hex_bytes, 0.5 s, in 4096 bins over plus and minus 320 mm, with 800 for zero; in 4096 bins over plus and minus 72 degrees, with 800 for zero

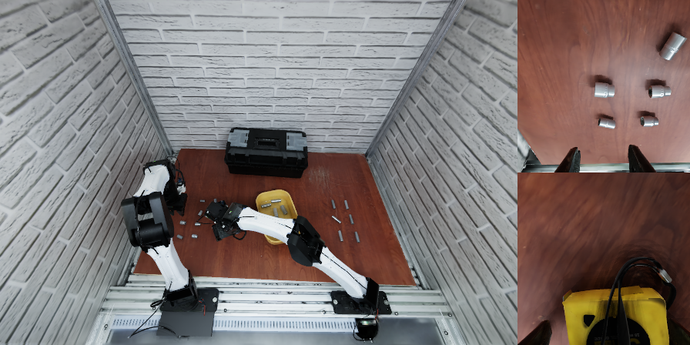R -121 875 380, -16 96 24, 91 5 41, 86. L -335 793 419, -1 98 -20, 100 0 -4, 39. Camera 891, 1 78 63, 100 -1 0

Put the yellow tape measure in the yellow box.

7FF8027FF7F77FD7F58007FC7FE7FA8008027FB931
